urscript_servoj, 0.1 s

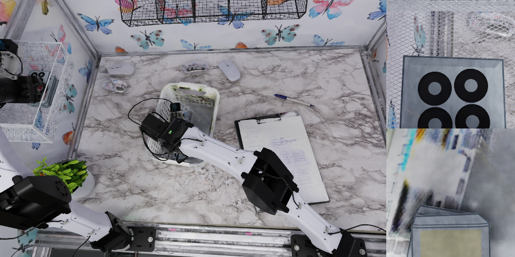R joints 60 142 127 -59 21 50, 321 136 66, 43 5 -90, 12 -99 0, 79. L joints 36 100 119 -74 17 31, 360 509 329, 60 10 -80, 2 -99 -10, 57. Camera 0 -5 854, 41 12 -90, 5 -99 -11
servoj([1.0532, 2.4831, 2.2223, -1.0321, 0.3709, 0.8742]) # right
rq_move(40) # right
servoj([0.6245, 1.7530, 2.0784, -1.2942, 0.2885, 0.5460]) # left
rq_move(100) # left

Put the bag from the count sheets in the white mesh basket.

servoj([1.0447, 2.5265, 2.1640, -0.9351, 0.3488, 0.8490]) # right
rq_move(37) # right
servoj([0.6027, 1.7722, 2.0866, -1.3103, 0.2357, 0.5535]) # left
rq_move(131) # left
